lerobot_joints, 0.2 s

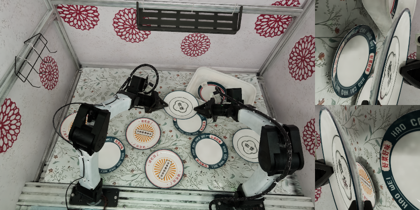R joints 5 103 62 -15 -52 47, 389 -133 118, 29 82 -49, -22 -44 -87, 4. L joints -19 115 77 -12 49 -50, 405 23 118, 14 -86 -49, 10 -48 87, 4. Camera -117 49 900, 56 1 -83, 5 -100 2
{"right_j1.pos": 4.9, "right_j2.pos": 102.7, "right_j3.pos": 61.9, "right_j4.pos": -14.7, "right_j5.pos": -52.2, "right_j6.pos": 46.8, "right_grip.pos": 4, "left_j1.pos": -19.0, "left_j2.pos": 115.0, "left_j3.pos": 77.1, "left_j4.pos": -12.3, "left_j5.pos": 49.1, "left_j6.pos": -50.1, "left_grip.pos": 5}

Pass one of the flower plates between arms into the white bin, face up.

{"right_j1.pos": 5.1, "right_j2.pos": 102.9, "right_j3.pos": 62.2, "right_j4.pos": -14.5, "right_j5.pos": -52.7, "right_j6.pos": 47.4, "right_grip.pos": 0, "left_j1.pos": -19.3, "left_j2.pos": 115.1, "left_j3.pos": 76.9, "left_j4.pos": -12.0, "left_j5.pos": 49.2, "left_j6.pos": -50.1, "left_grip.pos": 0}
